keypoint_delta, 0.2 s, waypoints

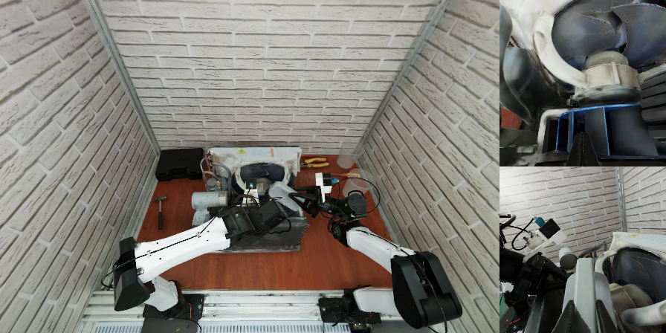R 154 569 381, -95 -16 25, 22 20 95, 16. L 11 616 361, -1 60 80, 100 1 1, 0. Camera 861, 1 75 66, 100 -2 0

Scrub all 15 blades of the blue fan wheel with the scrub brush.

R478495509502503503493497472 L502505500503506496503505497
